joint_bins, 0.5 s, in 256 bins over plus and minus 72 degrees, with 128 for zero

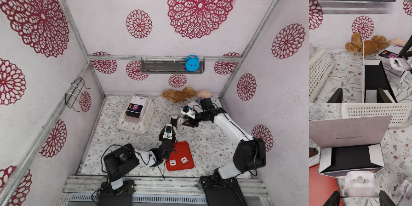R joints 8 90 72 -46 -40 -50, 341 -142 195, 25 68 -69, 94 -35 0, 50. L joints -65 101 41 53 -51 -5, 295 -27 188, 97 -25 -7, -25 -97 -1, 44. Camera -119 87 937, 65 -3 -76, -5 -100 0

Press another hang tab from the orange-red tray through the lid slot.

132 131 128 134 129 134 121 128 128 128 128 128 128 121
